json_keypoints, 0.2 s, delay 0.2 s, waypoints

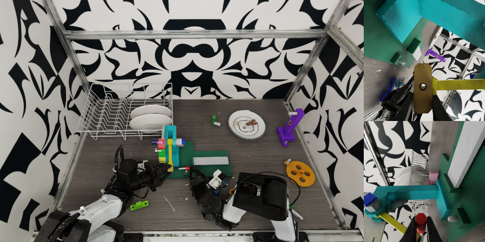R 257 15 87, 95 30 -10, -9 -5 -100, 12. L 246 116 114, 51 -80 -31, 54 1 84, 22. Camera -125 73 887, 63 -2 -78, -1 -100 1
{"right": {"points": [143.3, -20.4, 99.0, 258.6, 15.9, 103.1, 255.8, 14.5, 71.4]}, "left": {"points": [185.5, 212.3, 151.4, 257.6, 116.2, 131.3, 234.9, 115.7, 96.0]}}

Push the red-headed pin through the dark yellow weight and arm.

{"right": {"points": [144.5, -8.3, 106.7, 259.6, 26.7, 110.7, 258.6, 26.8, 90.7]}, "left": {"points": [186.1, 212.0, 151.9, 254.5, 115.9, 125.5, 238.8, 115.6, 101.4]}}
